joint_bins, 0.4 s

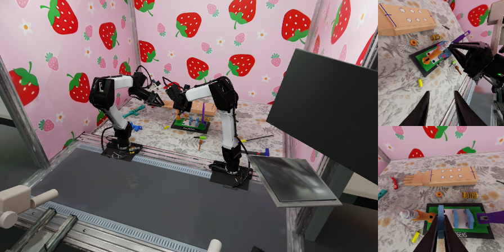R joints 65 103 73 -22 44 49, 295 44 154, 82 11 -57, 5 -99 -12, 12. L joints -1 65 48 -47 49 13, 233 174 175, 26 -77 -59, -53 -62 58, 45. Camera -871 -350 872, 78 25 -58, 30 -95 0

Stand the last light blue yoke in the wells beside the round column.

123 153 151 116 116 129 0 153 114 101 128 133 207 119
